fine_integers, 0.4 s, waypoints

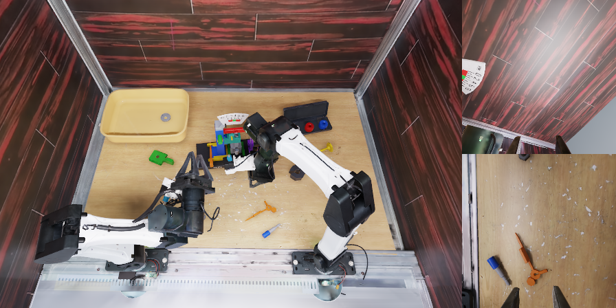R 220 -68 167, -21 28 -94, 98 6 -20, 27. L 209 92 340, 99 2 12, -11 57 82, 28. Camera -137 -15 981, 49 2 -87, 2 -100 -1
21979,-6817,16738,-19448,-19963,-819,2714,20929,9186,33955,6842,13349,7987,2829

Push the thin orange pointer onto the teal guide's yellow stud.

17446,-8423,9738,-18179,-26580,1232,2606,20935,9169,33927,6859,13351,8005,2882
